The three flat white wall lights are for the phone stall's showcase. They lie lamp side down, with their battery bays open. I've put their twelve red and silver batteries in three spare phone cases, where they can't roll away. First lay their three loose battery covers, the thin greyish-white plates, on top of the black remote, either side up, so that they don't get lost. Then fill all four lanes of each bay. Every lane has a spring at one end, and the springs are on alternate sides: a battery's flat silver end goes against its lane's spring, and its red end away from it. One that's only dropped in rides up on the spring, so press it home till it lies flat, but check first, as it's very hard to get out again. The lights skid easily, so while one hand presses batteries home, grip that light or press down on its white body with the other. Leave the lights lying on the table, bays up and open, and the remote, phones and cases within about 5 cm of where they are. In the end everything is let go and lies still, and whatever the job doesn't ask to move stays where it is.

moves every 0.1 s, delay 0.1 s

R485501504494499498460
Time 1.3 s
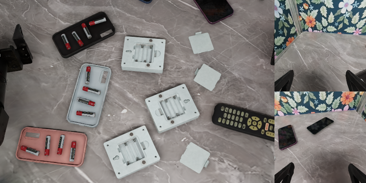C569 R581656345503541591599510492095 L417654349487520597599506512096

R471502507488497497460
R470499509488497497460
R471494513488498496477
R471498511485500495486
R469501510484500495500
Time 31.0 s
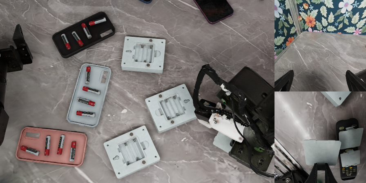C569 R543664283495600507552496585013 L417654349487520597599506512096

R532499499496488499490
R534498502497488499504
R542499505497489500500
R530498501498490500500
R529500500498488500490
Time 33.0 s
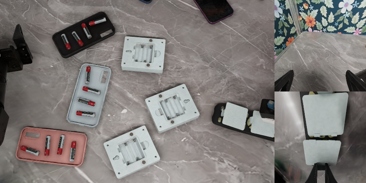C569 R577675289500600502534499594013 L417654349487520597599506512096

R503505499500498500504
R503502499
R502500498
R502500498499499500490
R502500497
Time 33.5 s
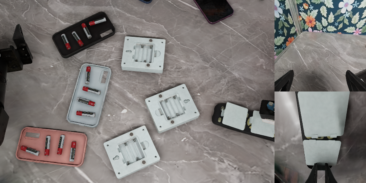C569 R578676289500600503533498594013 L417654349487520597599506512096

R502500497498499500504
R501500497
R501500497
R501499497499500500490
R500499498
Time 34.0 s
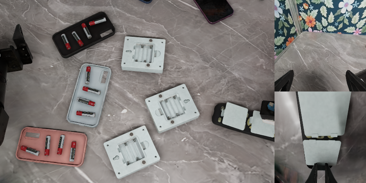C569 R578677289500600502532498595013 L417654349487520597599506512096

R500499498499500500504
hold
hold
R500499501500500500490
hold
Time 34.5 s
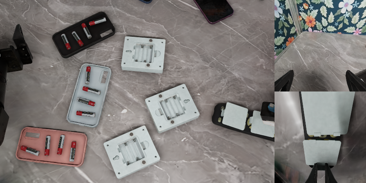C569 R578677288500600501533499595013 L417654349487520597599506512096

R500499501501500500504
hold
R500499501501500500517 L513502504494499497460
R500499501501500500516 L526505507488498494460
R500499502501500500511 L537505511483496491460
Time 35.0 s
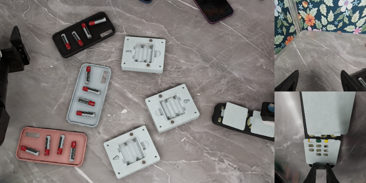C569 R578677288500600501533500595023 L419655350488523597599505511067

L536506511480493490464
R499484498 L530515506476490491473
R498470494 L527522501473488492491
R498469495 L514522495477489495500
R488473501498503504472 L516523496476488495500
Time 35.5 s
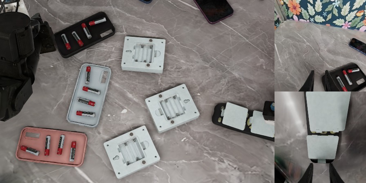C569 R578672288500600503532497595028 L439654357493542591599495511021

R479481505494507509472 L520526496474488495500
R468488515493511513489 L524524500474488495500
R461494523494514516500 L526520498476489495500
R461500523494514516500 L517520494478489497500
R460501526494515517500 L513523491478489499500
